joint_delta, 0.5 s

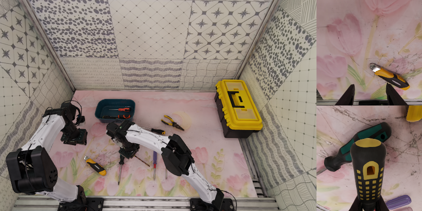R joints 60 135 121 -78 1 2, 229 84 56, -1 -4 -100, 84 -55 1, 19. L joints 10 89 71 -71 -1 10, 262 351 113, -1 0 -100, -2 -100 0, 49. Camera -119 -42 902, 63 -1 -78, 0 -100 1

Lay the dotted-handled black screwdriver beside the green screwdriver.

R514472454544494999485
